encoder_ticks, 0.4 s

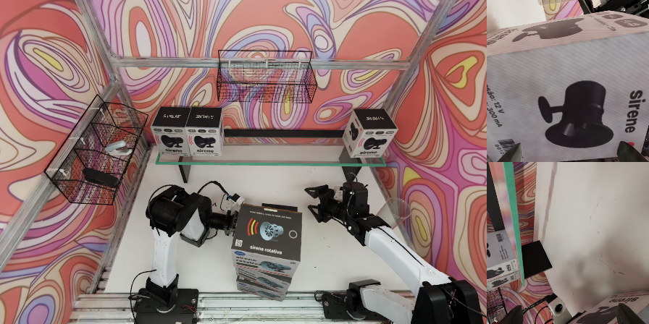R joints 11 63 34 -5 -25 79, 311 -175 156, 66 55 -52, -46 -25 -85, 69. L joints -23 118 26 87 78 -77, 223 38 91, -17 -99 -1, -14 1 99, 69. Camera -155 54 881, 66 2 -75, 3 -100 0
2170,2768,2436,1987,1759,2948,69,1786,3392,2347,3034,2939,1174,69

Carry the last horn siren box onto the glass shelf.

2175,2543,2203,1979,1641,3220,69,1786,3392,2347,3034,2939,1174,69
